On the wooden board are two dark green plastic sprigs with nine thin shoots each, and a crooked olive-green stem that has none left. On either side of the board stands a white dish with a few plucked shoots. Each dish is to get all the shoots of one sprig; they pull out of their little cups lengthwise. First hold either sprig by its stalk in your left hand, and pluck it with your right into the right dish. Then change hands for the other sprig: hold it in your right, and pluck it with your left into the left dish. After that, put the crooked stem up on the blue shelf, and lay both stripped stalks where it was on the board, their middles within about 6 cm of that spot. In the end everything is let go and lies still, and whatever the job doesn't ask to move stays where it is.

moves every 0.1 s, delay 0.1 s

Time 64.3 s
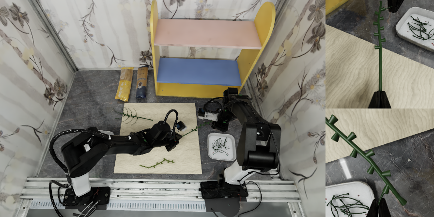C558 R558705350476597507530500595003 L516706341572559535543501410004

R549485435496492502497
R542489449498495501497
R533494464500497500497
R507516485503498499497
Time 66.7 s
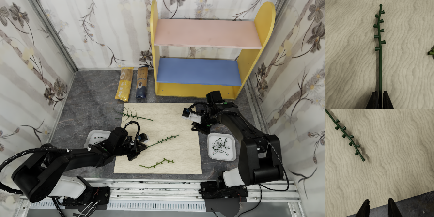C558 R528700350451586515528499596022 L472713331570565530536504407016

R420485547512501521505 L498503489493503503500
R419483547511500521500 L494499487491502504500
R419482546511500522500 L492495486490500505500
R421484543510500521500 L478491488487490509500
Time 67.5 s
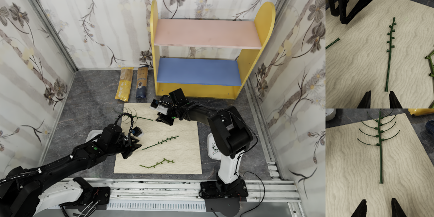C558 R484706368430569520526498597031 L463700332560569540554501416024

R461482519507497513500 L419490489478450517500
R483497511504499506500 L428490489480455515500
R497514504502501501500 L437489490482460513500
R500512501 L454493494486471509500
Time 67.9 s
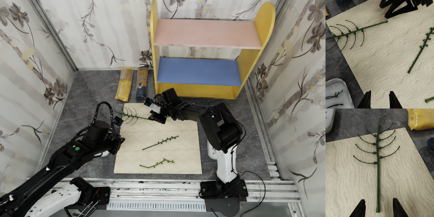C558 R476708371426565521526498597033 L444688334534577554586499448024

R499507502 L469497497490480507500
R495498506504500502500 L487515494490493505500
R494493507504500503500 L500530491490503504500
R494493507504500503500 L501530491490505504500
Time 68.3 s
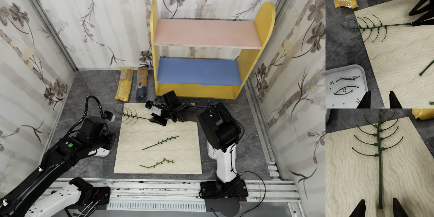C558 R477712370428567520526500596033 L437684335522580556594499465024

R494493506504499503500 L500527491491504503500
R494493506504499503500 L500519493493503503500
R494494506504499503500 L500517493493502503500
R495495505503499503500 L499518493493502503500
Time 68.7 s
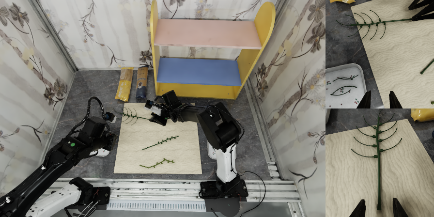C558 R477711371427565521526498596033 L437687335522581555593499464024

R496496503 L499518492493502503500
R497496501 L499518492493502503500
R498497500 L499516493494502503500
R498498500 L499510494495502503500
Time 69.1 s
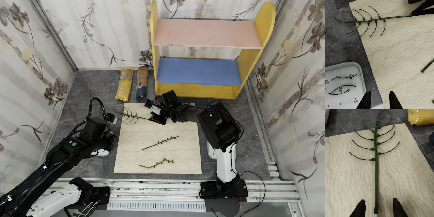C558 R476711372427564522526497596033 L437690334521583551593499463024

R499498499 L499506496497501502500
R499498499 L499503496
L499502497
L498501498
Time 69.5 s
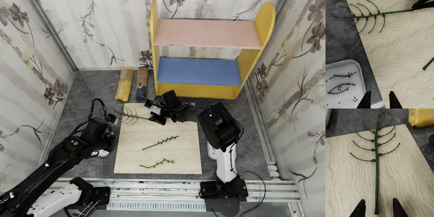C558 R476710372426564522526497597033 L437691334521584550593499462024

L499501498
hold
hold
hold
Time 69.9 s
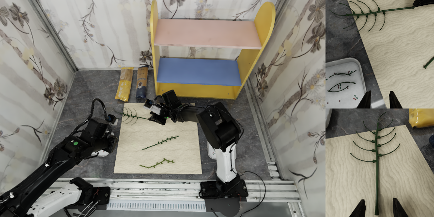C558 R476710372426564522526497597033 L437691333520585549593500462024

hold
R499505500501499500500
R498510499502498501500
R498515497502497501500
R500520495501497501500
R502522494
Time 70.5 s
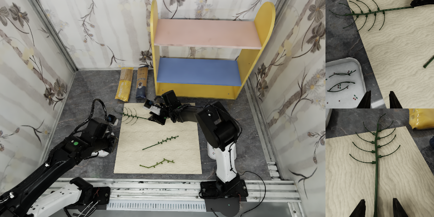C558 R475711372425562522525496597033 L437691333520585549593500462024

R503523494
R503521494
R504518494
R504515493499499499492
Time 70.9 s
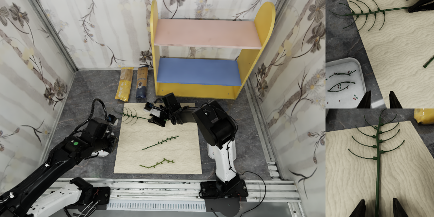C558 R475716372424562521523496597033 L437691333520585549593500462024

R504512493499498499492
R505512495498501498482
R506513497497503497486
R506513498497503497481
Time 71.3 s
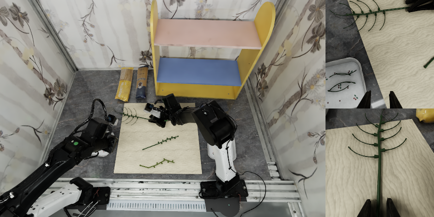C558 R475717371424561521523496597012 L437691333520585549593500462024

R506513497498503497488
R506512498498503497495
R506512498498503497500
R506512497498503497500
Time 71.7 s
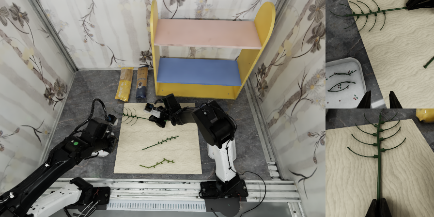C558 R475717371424561521523496597005 L437691333520585549593500462024

R506512497498503497496
R506512497498503497496
R507512497498502497496
R507512497497502496496
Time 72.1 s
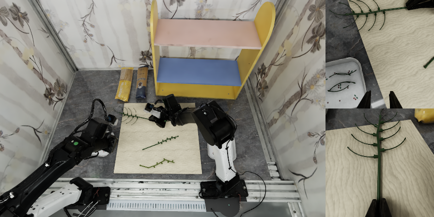C558 R475717372423560522524495597005 L437691333520585549593500462024

R506512497497501496496
R506512497497501496496
R504503499497502496496 L495494501500492499500
R502494501496502495496 L490488502500484498500
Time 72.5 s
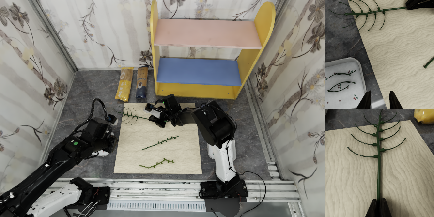C558 R475717372423560522524495597005 L437691333520585549593500464024

R501481500496502495496 L485485501499475497500
R501468499496502496496 L484482501499469495500
R501453492498502498496 L482481501499463493500
R500440485500502501496 L479482500498459492500
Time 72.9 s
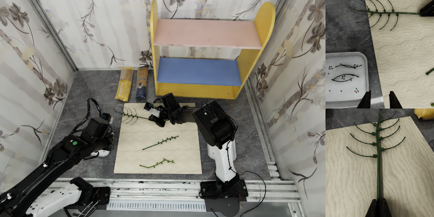C558 R475716371427565521526498597005 L434688333512585551599496484024

R496438470504503505496 L478484500498457491500
R493445456507504509496 L478486500497457491500
R494461438505504509496 L477491500497457491500
R493467435505505509496 L476494501497456491500
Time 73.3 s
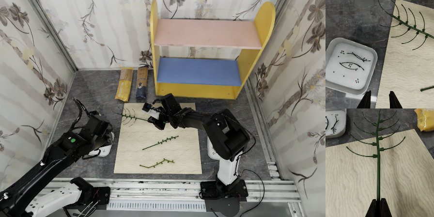C558 R475704355427565522528498596005 L429684334498586552595486527024

R492465437505506510496 L476496501497458491500
R492461440506507511496 L476497500497460491500
R491462445506506512496 L478497500498466493500
R492465448505505511496 L481497500498472495500
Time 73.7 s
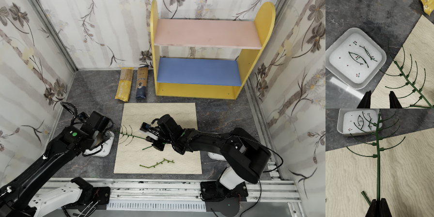C558 R474701332426563523528498596005 L424683334489587547579479557024

R491467464505503511496 L485496501498480498500
R491467477505502511496 L487494501498485500500
R493484493503502508496 L493507500494494502500
R495502501501501504496 L499520498491501503500
